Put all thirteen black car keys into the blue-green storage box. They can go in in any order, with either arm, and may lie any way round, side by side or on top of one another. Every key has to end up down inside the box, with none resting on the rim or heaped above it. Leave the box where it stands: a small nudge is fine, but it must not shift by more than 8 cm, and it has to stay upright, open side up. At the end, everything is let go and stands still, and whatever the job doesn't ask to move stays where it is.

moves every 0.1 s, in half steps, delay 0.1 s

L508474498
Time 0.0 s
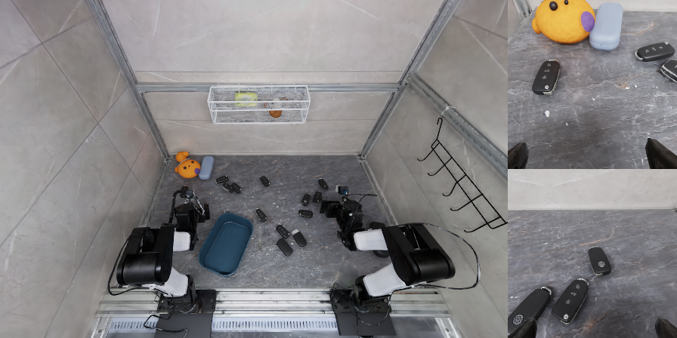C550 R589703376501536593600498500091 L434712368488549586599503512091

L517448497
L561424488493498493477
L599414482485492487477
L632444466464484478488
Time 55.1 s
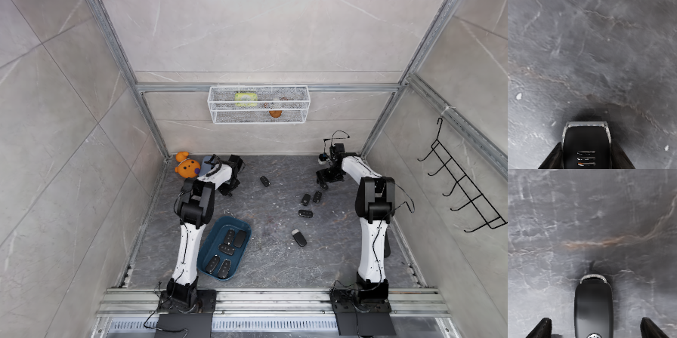C550 R591723410493596528597500526069 L466726398480595523574500568032

R499526494 L499504494497500501481
R499512502 L499504494497500501481
R498504503 L499472490
L500438486497502501490
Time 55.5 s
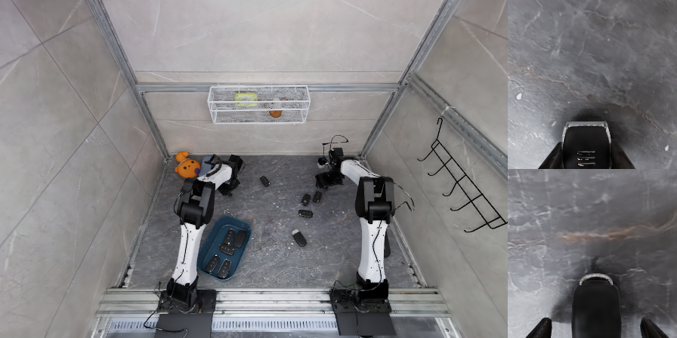C550 R591726410493596528596499527069 L466726398480595523574500568031

R499504497 L506394458494524498490
R498504496 L515348438493546496490
R499504494 L531330408498574492490
R499502497 L544336385501596488490
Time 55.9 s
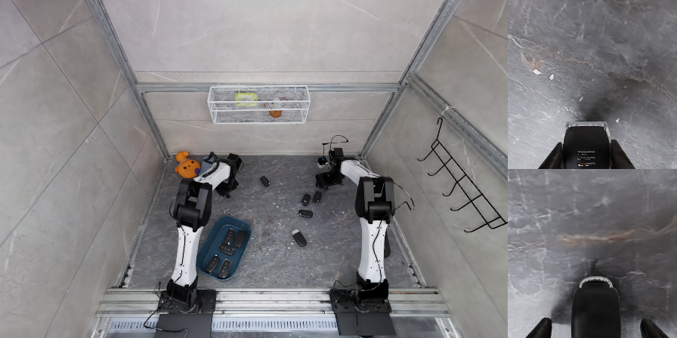C550 R591727410493596528596499527069 L464713389482596519582504557031

L548386357501610491490
L563430349501620491490
L565464358507616490490
L566474378513608487490
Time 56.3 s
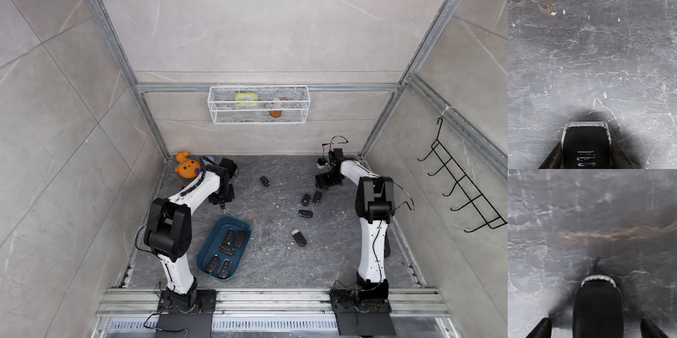C550 R591727410492596528596500527069 L467702360494598518599505509031

L560492408522590486490
L558508428524576485490
L552528458522554486490
L548538482520538485490
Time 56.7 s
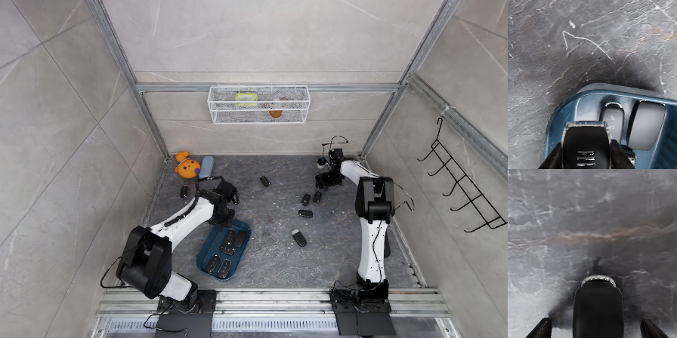C550 R591727410492596528596500527069 L470708341502598519596503472031

L545536511520524485490
L543530526521516483490
L540518537521512483490
L539516536520510485490
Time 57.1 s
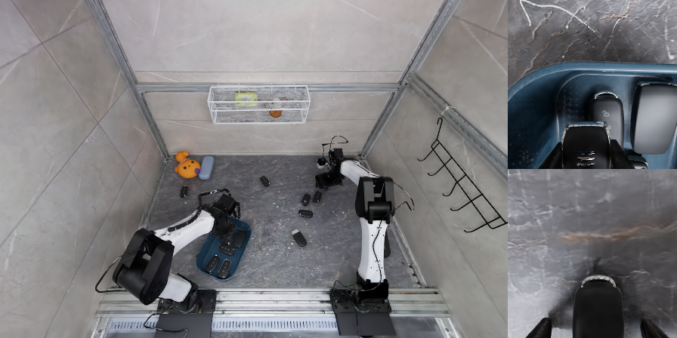C550 R591727410492596528596500527069 L471718338505598520594503465031

L536502532516508487490
L535488531514508486490
L536480529513508487490
L534480525512508489490
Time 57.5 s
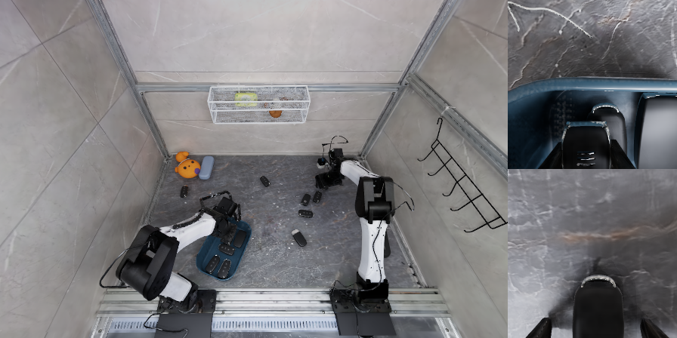C550 R591727410492596528596500527069 L472721339506597523594503465031

L532480521509508490490
L530480520509508490490
L525482520509506490490
L521482519508504491490
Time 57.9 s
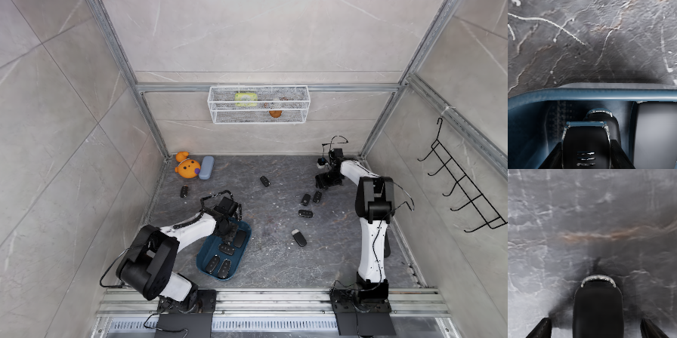C550 R591727410492596528596500527069 L474720340508597524593501463031

L514484514506502494490
L509488511
L504494505
hold
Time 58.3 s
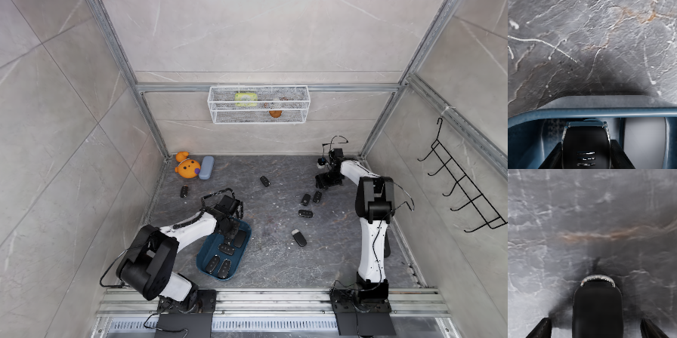C550 R591727410492596528596500527069 L476718342511596527592500462031

hold
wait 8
R500498500500498500460 L498498499500500500514
R500498500500498500460 L498496499500500500510
R500498500500498500463 L498466499500500500508
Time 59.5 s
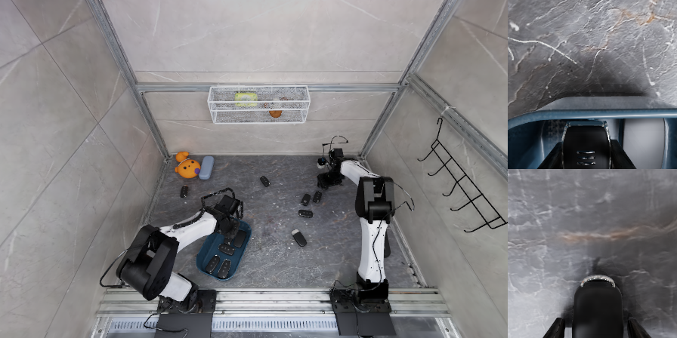C550 R591727410492596528596500528034 L476718342511596527592500462042

R500498500500500500479 L498436499
R500498500500500500479 L494400501502496501500
R500498500500500500480 L488382499499494502500
R498468499 L452416514495488504527
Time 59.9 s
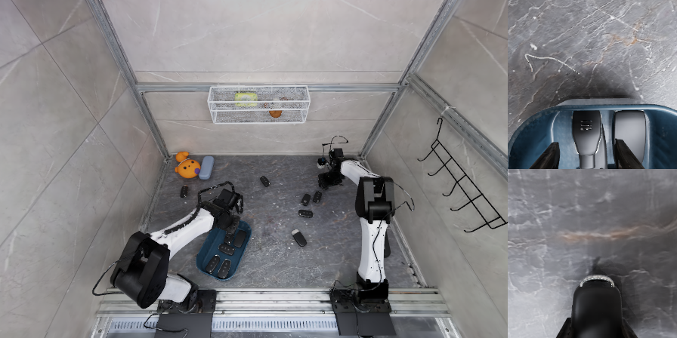C550 R591727410492596528596500528034 L477703345514594532593499462041

R495440497 L418454529491484506527
R467404473503496499490 L377496554490478508514
R441380448501494498490 L362512576493480507500
R407376416501488498490 L364516594498482503500
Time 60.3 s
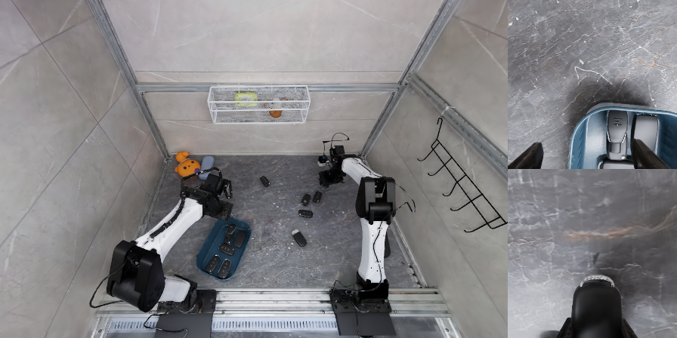C550 R590718408492596527596500529033 L461696355508594534597501476068

R379392397498480499490 L369514602502484501500
R368432377492476497490 L373514610508484498500
R373460373491476496490 L375514618511484498500
R379480372490474493490 L376534616512484496500
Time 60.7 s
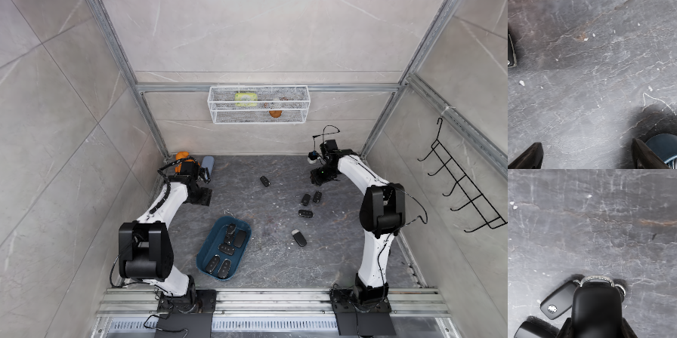C550 R568702393487595527590500543033 L439698371502594535599502490068

R382484375492472494490 L376550616512486496500
R381486379496470495490 L386578604509490497500
R381490379498468496490 L395596598509492497500
R381496379498468496490 L421604577508498498500
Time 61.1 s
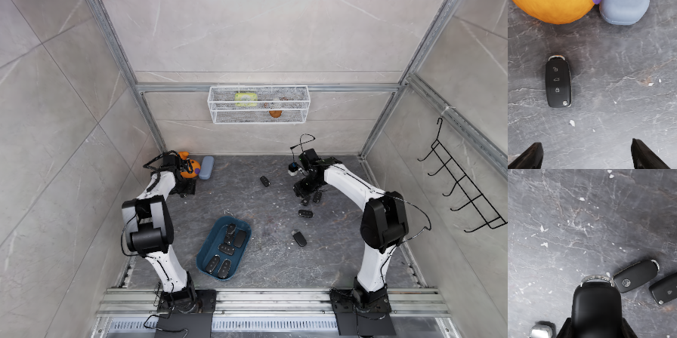C550 R546699374484597521580500560033 L419708387499593537600501500068

R380498381499468497490 L443604560508502498500
R382500382499468497490 L468584541508504498500
R385500381501468498490 L480566533508504498500
R385500384503470499490 L487538523508502498500
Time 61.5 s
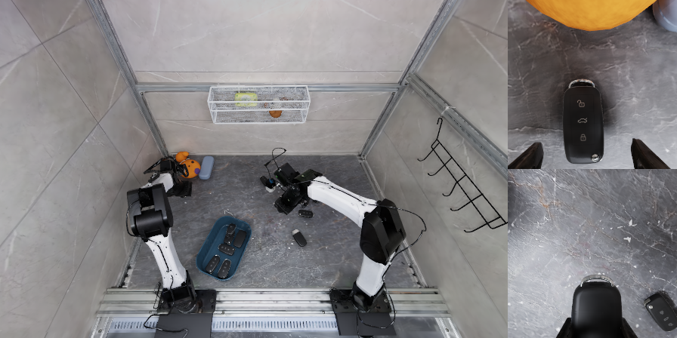C550 R524699354480597515564501577033 L413722393500592538600500500068

R385500384503470499490 L489526512506502499500
R383498387503472502490 L491520506
R379498394503474502490 L493522500
R375506396503478499490 L492524497
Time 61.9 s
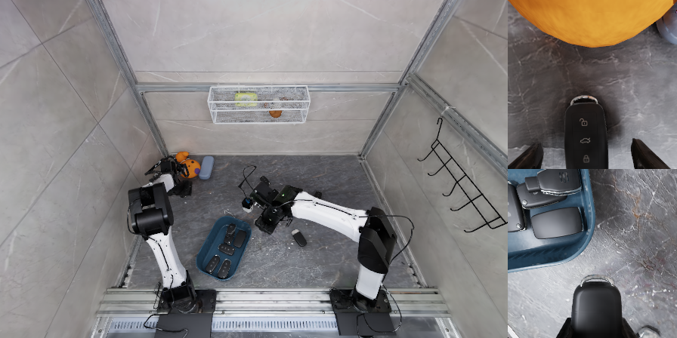C550 R503697334474596512546502589033 L413722395499591541600501499068

R376516395502482497490 L493524496
R383532395501488496490 L494524494
R389542396501494496490 L499518494
R410568415 L501510496
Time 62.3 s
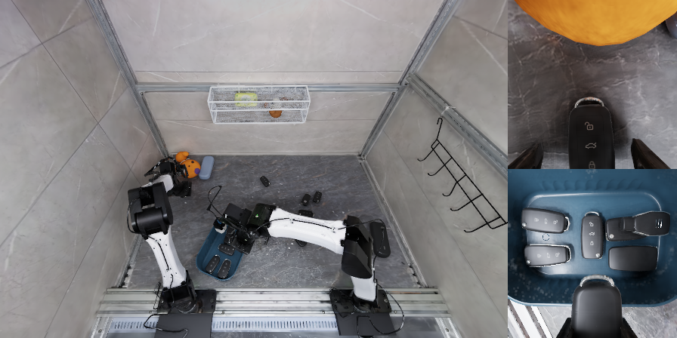C550 R481699316471595508533502594033 L412725395500591541600500500068

R428590435502506494490 L503506495
R462602467503510495490 L502504497
R477600492506510499490 L502504497
R487582505506510502490
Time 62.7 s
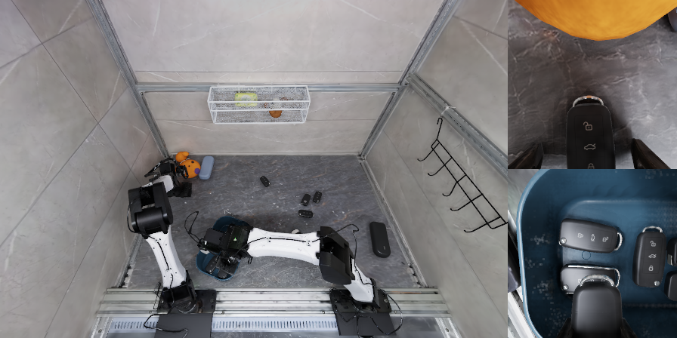C550 R473712307475597507533502594033 L412725395501591541600500499068

R489572505506508502490
R491554503505506503490
R494540501504504501490
R497528501
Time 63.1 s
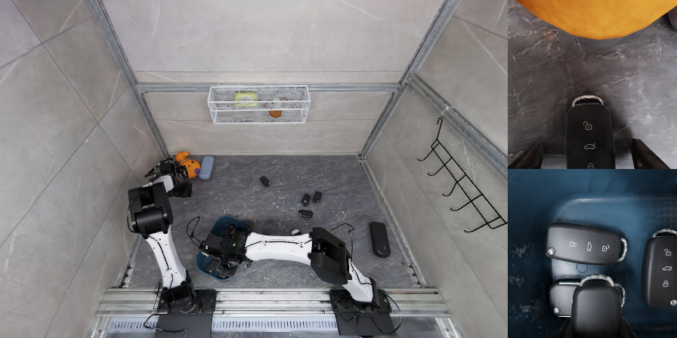C550 R473718308474596508535502594034 L412725395501591541600500499068

R497524501
R500524500
R500524500
R503524499
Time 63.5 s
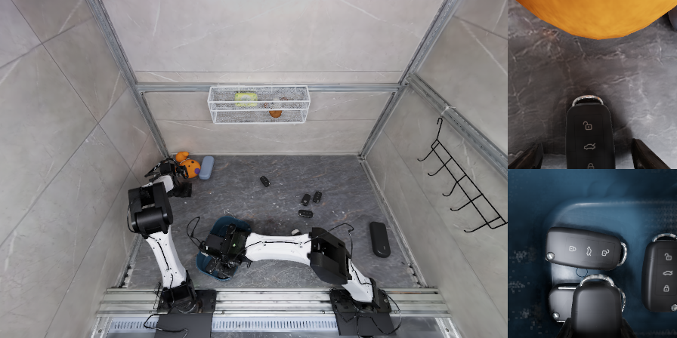C550 R472718309473596509535501594034 L412725395501591541600500499068

R505518496
R503510495
R501502496
hold
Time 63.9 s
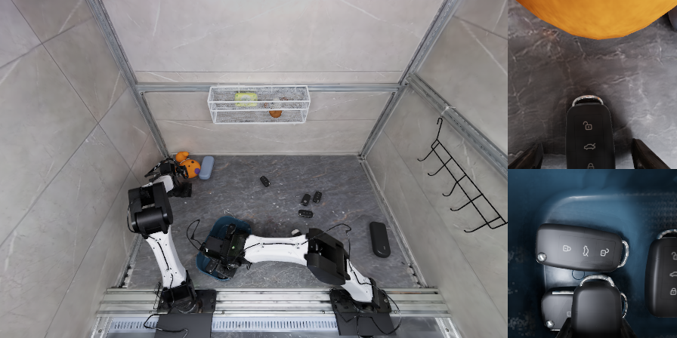C550 R472721308475596510536500593034 L412725395501591541600500499068

hold
hold
hold
R502498501500500500514 L500502500500500500460
R502496501500500500510 L500504500500500500460
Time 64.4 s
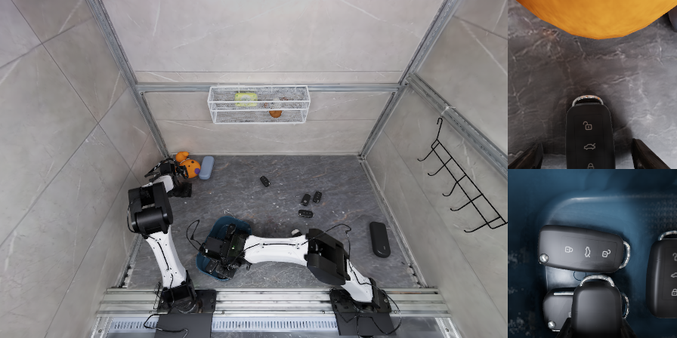C550 R472721308474596510536500593035 L412725395501591541600500499049

R502468501500500500508 L500504500500500500464
R503442499 L500504500500500500479
R524402507498506499500 L501504498500500500479
R545370516497512501500 L501504498500500500479
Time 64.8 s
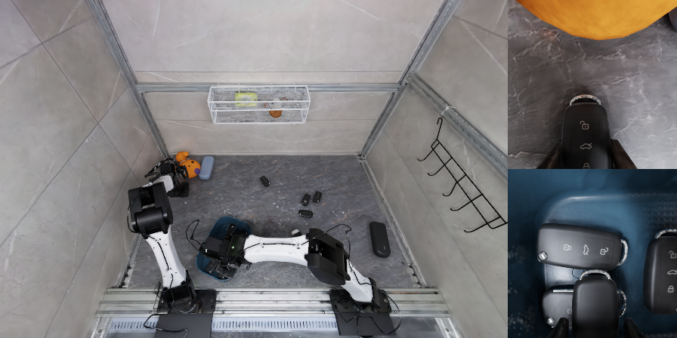C550 R472718308476596510536499593043 L412725395500591541600500499033

R593370534496524499525 L506470492
R628374550496534499525 L510436485
R661414562493544496513 L534396453498504499490
R672454563491548492500 L555358426500508500490
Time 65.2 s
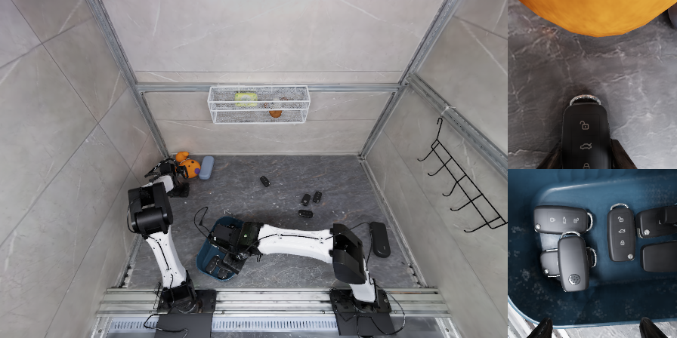C550 R488702314477597512549501587068 L413724392501592538600499499033

R673482559492550490500 L580344402506514502490
R666488554493550493500 L599358388506518502490
R661484555496550495500 L609402371502522501490
R659484557497548498500 L609434359497524501490
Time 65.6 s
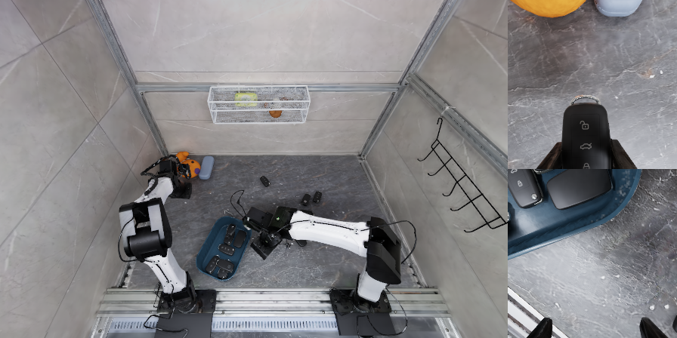C550 R516702324487598512570500571068 L427703376505591541599499490033

R654506553499544497500 L610458355497526501490
R652530550499540497500 L609468356499526502490
R628562543501528498500 L607472360503524502490
R604580543503520502500 L603478362503520502490
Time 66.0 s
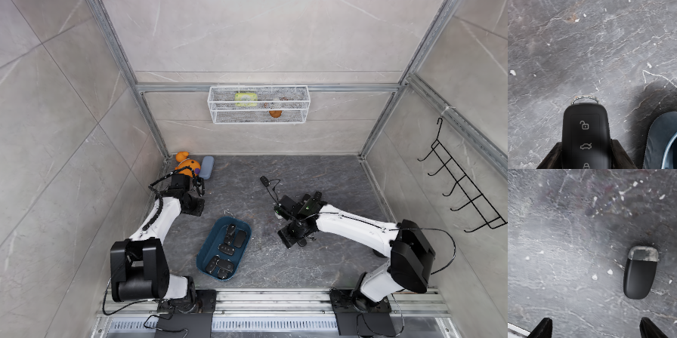C550 R543709331495599511586499551068 L447700352512592537596499472033

R559584535507506504500 L596482369504514501490
R526580530509498508500 L588486376502510501490
R497562527510494509500 L571508391502502501490
R490552522509494508500 L557526405502496501490
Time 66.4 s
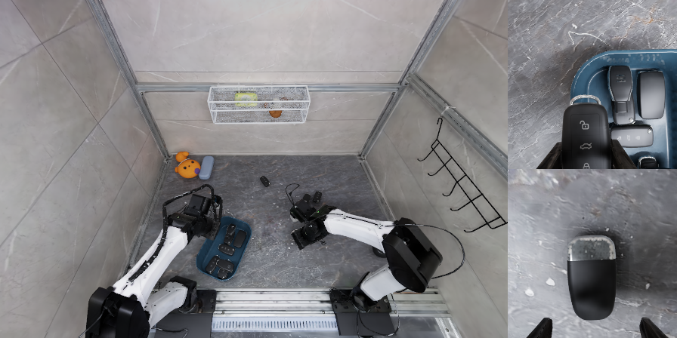C550 R553724333497599511588497547068 L465699331518591537590499457033

R488524521509496508500 L529552435502488501490
R490506518506496509500 L512562465504484501490
R494496513503498507500 L502558497508482498490
R497496508 L503546517513486495490
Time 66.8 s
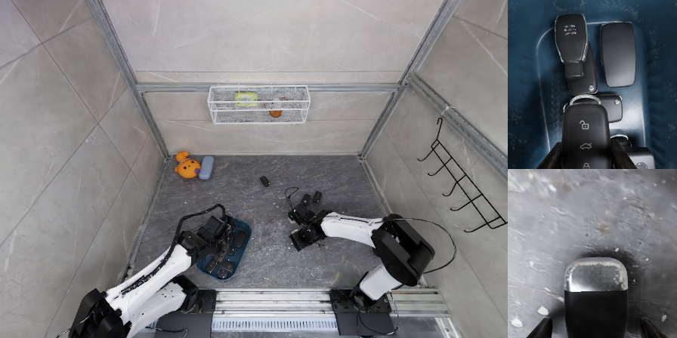C550 R551727335494599515588498548068 L468713319514594531591500458033

R501498503 L508530527514490493490
L510520528517492492490
L511502529517494492490
L511488527514496493490
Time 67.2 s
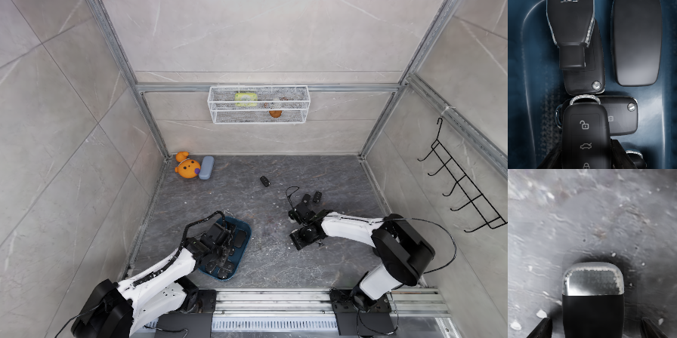C550 R552727336494599515588498548068 L468721319514594532592500460033

L509482526513496495490
L507482519511498495490
L506482516509498497490
L504484515509498497490
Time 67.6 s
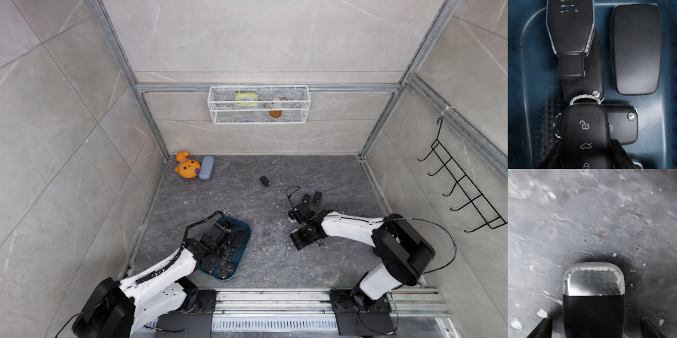C550 R551727336493599514588499548068 L469720320515593534592500460033

L503484514508498498490
L502486511507498497490
L502488508
L503492507
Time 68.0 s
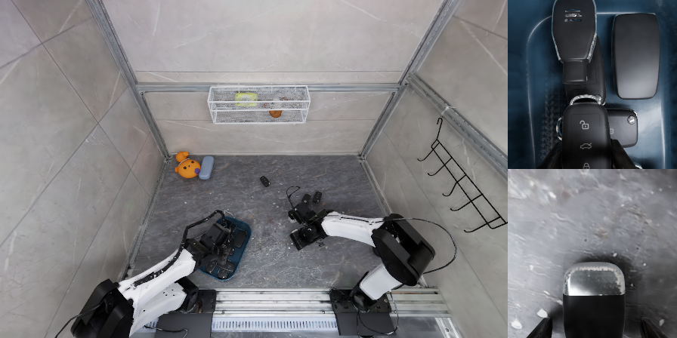C550 R551727336493599514588499548068 L469719321515592537592500461033

L504494505
L504494505
L502494504
hold
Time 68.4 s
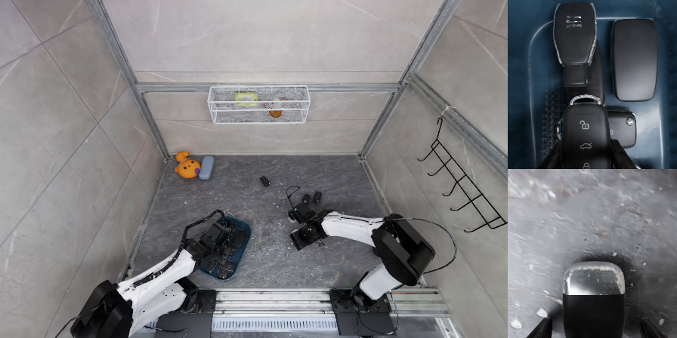C550 R551727336493599514588499548068 L470718322516591538592500461033

hold
hold
hold
R500498500501500498460 L501500498500500500514
R500498500501500498460 L501498498500500500510
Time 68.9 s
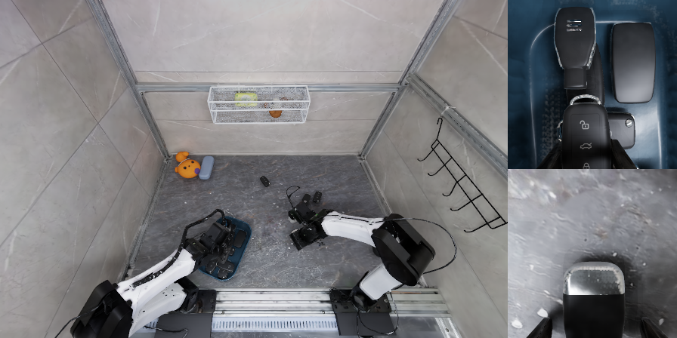C550 R551727336493599514588499548048 L470718322516591538592500461034

R500498500500500500464 L498466499499500502508
R500500500502500501475 L498436499
R499500502502500501475 L472394503484498506500
R499498502502500501475 L443378498468498515500
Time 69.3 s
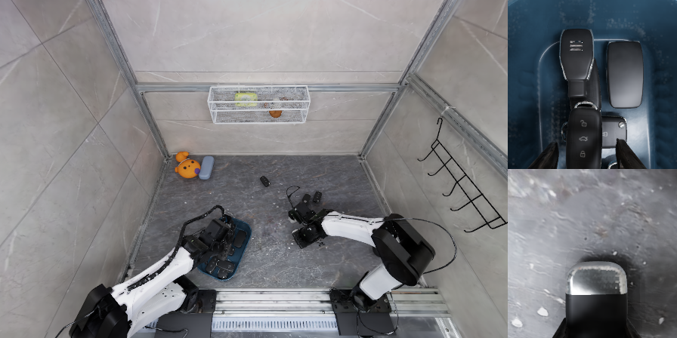C550 R551727335493599514588499548038 L471707325518589541592499461043

R493470500 L390414498451502522525
R487440501 L358462489436508527525
R458396501501512503490 L334514478426516527513
R433368499500526507490 L339528478423524521500
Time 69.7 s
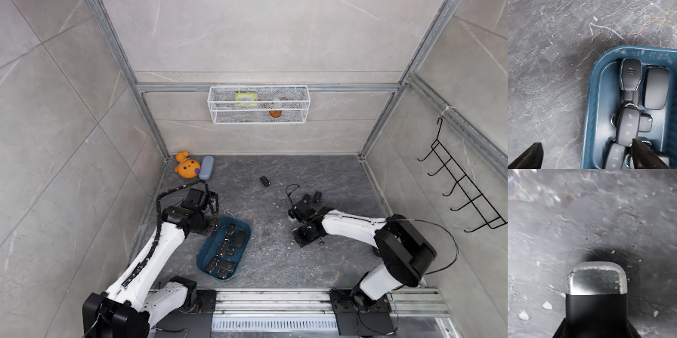C550 R549720337493599515588500547038 L449692335503597525596504473068

R401376486494544508490 L356526488440526510500
R391398475487558505490 L370522497456526504500
R379440469482572502490 L401524493472526498500
R370476470477582502490 L425526493481522497500
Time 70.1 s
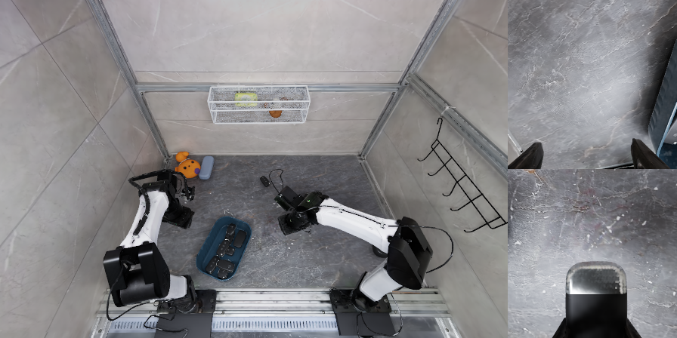C550 R527699338485597518595509530038 L425695339498600503595503470068

R368502474478586500490 L465522488486520495500
R361508481482588502490 L489516488491516496500
R362512487487582505490 L505510486492512494500
R364514488488576507490 L505508486493506496500
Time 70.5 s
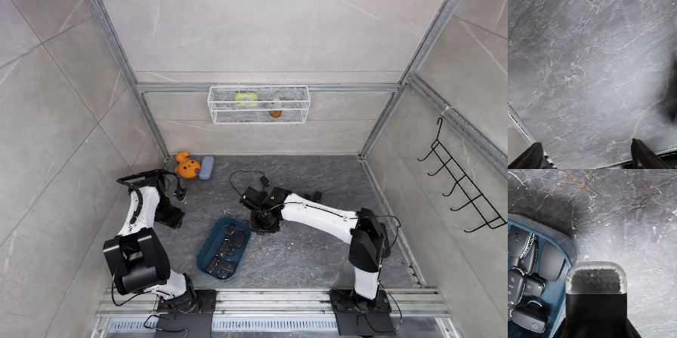C550 R500698335486598513599515493038 L420696339498600500593502463068

R394544489492560502490 L505508486493504496500
R419572491494546498490 L505508486493502496500
R467598492494532491490 L506508487493502496500
R491602496496520488490 L505508489493500496500
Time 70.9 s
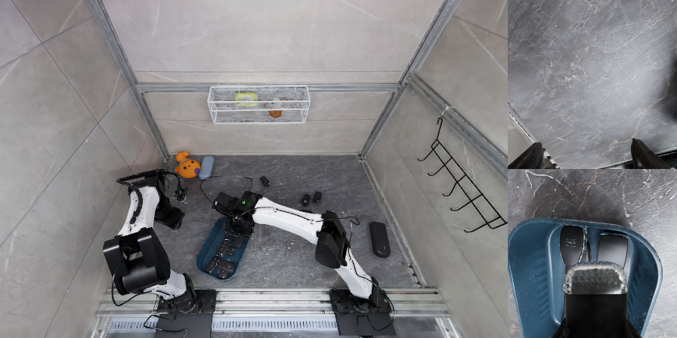C550 R484706332486598512594517470038 L419696338498600500592502461068

R499584502500512493490 L507508490493500496500
R501572503502506494490 L507508490495500497500
R499554502503504495490 L506504492
R498538503503502495490 L504502493
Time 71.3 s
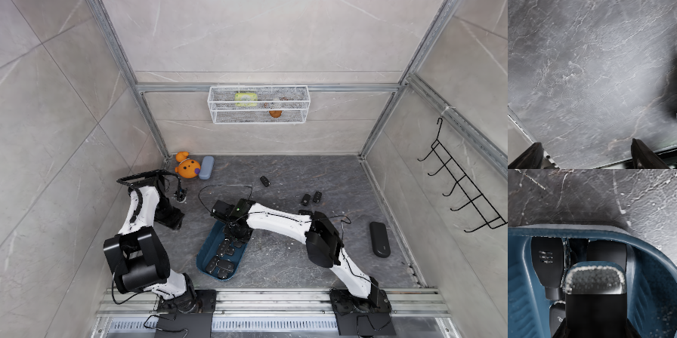C550 R484715332488599511593515465038 L420697338499600498592500461068

R502530501503502495490 L503502495
R504526501503502495490 L502502497
R506526499503502495490
R508524498503502492490
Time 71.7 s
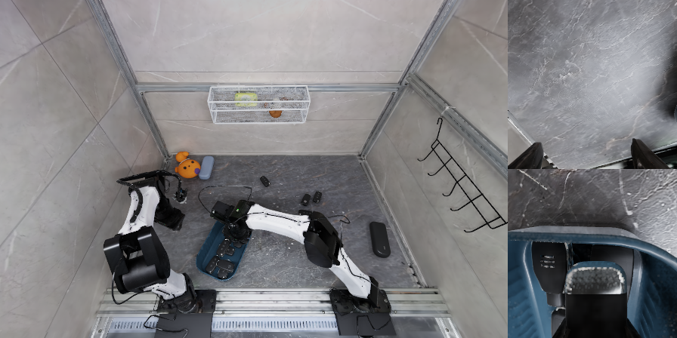C550 R483716333488599511592516465038 L420698337500600497592499461068

R506518499502500494490
R501512498
R501508498
hold
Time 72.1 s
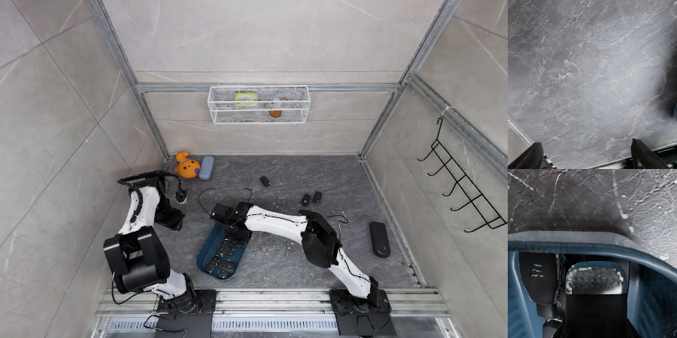C550 R484718333490599512593513465038 L420698337500600497592499461068

hold
hold
hold
R500498500500500500514
R500496500500500500510
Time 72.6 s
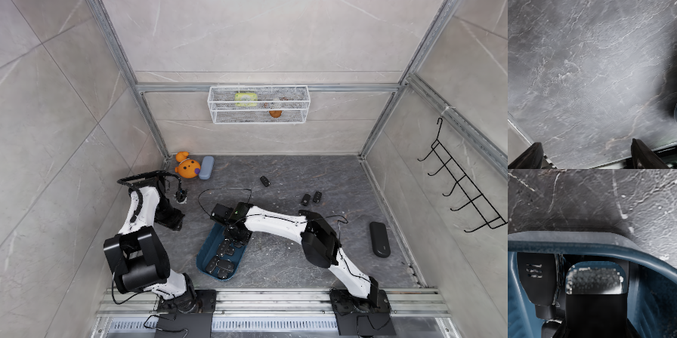C550 R484718333490599512593513465039 L420698337500600497592499461068

R500468500501500503508
R500440500502500504500
R505402503504500508500
R509370508508502513500
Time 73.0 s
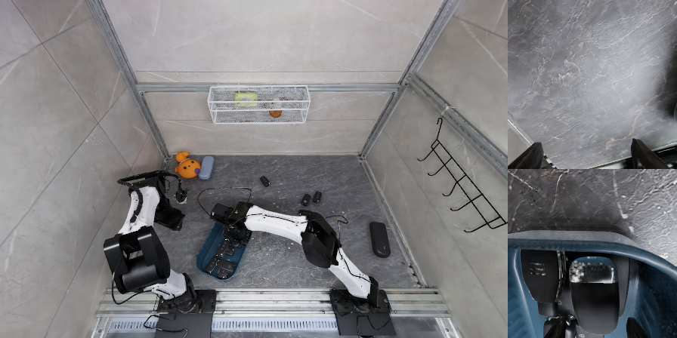C550 R483715333490599513593514465047 L420698337500600497592499461068

R549382528506502506521
R585396550504504501521
R624426577501506491511
R654458594497508483500
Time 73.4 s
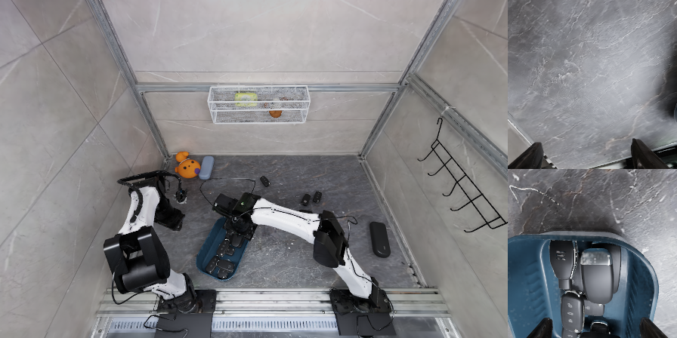C550 R491703338488598515591516463068 L420698337500600497592499461068

R665476595496506481500
R663478588498504482500
R656472583500500486500
R650466585502500489500
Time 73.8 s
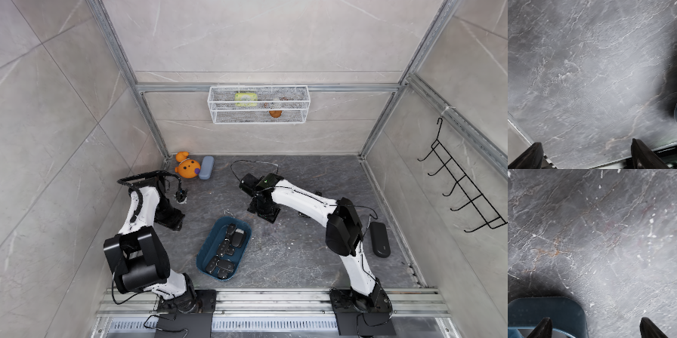C550 R517704355501599512589505455068 L420698337500600497592499461068

R650476585504500491500
R650488585504498491500
R644508583506498492500
R638522586506496494500
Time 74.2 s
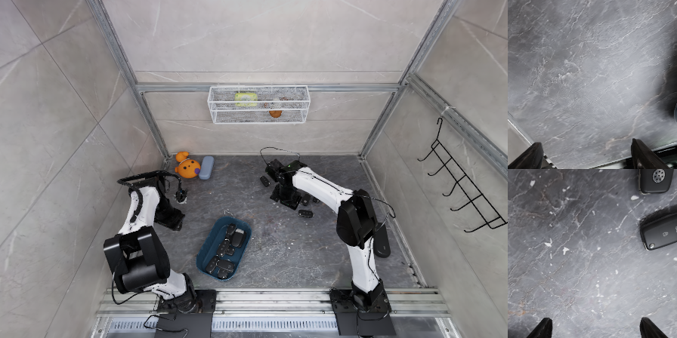C550 R541706368508599510587498451068 L420698337500600497592499461068

R622542580509494497500
R609560578508492498500
R578576563507490500500
R554586553506490502500
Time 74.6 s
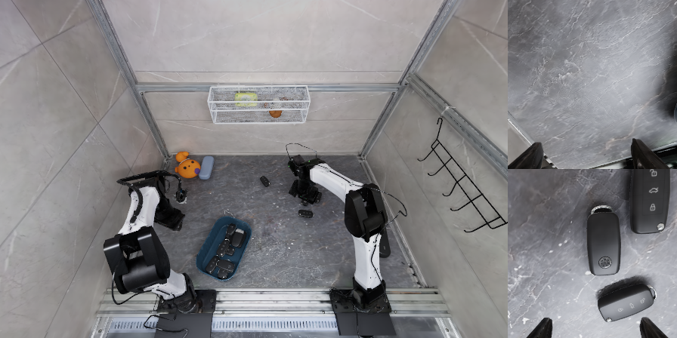C550 R561715379511599511586496449068 L420698337500600497592499461068

R528578533506492502500
R513562523505492503500
R504530519507494504500
R500510517507496504500
